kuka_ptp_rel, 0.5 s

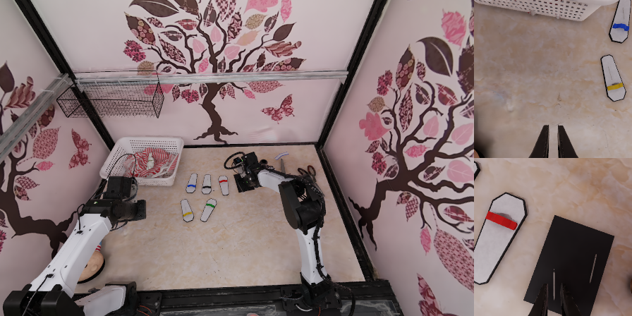R joints 22 123 84 -21 -5 -9, 467 -101 32, 43 26 -86, 53 -85 0, 15. L joints -3 67 53 -50 -3 -7, 276 301 151, 45 3 -89, 8 -100 0, 12. Camera -128 -49 894, 66 -3 -75, -4 -100 0

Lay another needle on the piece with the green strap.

R: PTP_REL {A1 0.00, A2 0.02, A3 -0.02, A4 -0.07, A5 -0.01, A6 -0.01}
R: GRIP(16.0)
L: GRIP(12.0)
